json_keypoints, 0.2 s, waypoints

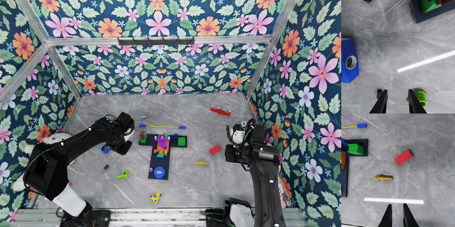R 218 -306 179, 45 18 -88, 0 -98 -20, 16. L 286 181 83, 11 6 -99, -42 -90 -10, 30. Camera -119 -67 883, 62 1 -78, 0 -100 -1
{"right": {"points": [164.1, -327.7, 284.3, 217.9, -288.7, 182.8, 217.7, -323.6, 175.5]}, "left": {"points": [272.4, 173.8, 202.4, 275.2, 158.7, 80.8, 295.9, 203.6, 85.9]}}

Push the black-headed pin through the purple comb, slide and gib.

{"right": {"points": [164.3, -328.4, 284.3, 217.6, -289.1, 182.8, 217.5, -323.4, 175.5]}, "left": {"points": [268.2, 202.1, 201.4, 250.3, 192.0, 80.8, 275.2, 233.6, 83.3]}}
